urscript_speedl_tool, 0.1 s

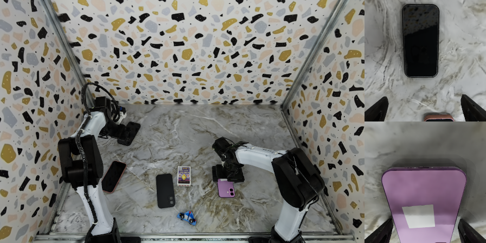R 209 876 401, 0 100 -2, 100 0 -1, 85. L -294 793 593, 11 94 31, 96 -2 -28, 91. Camera 889, 1 76 65, 100 -1 0

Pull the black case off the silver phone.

speedl(in_tool([0.005, -0.007, -0.085, 0.00, 0.00, 0.00]), a=5) # right
rq_move(19) # right
speedl(in_tool([0.000, 0.000, 0.000, 0.00, 0.00, 0.00]), a=5) # left
rq_move(0) # left
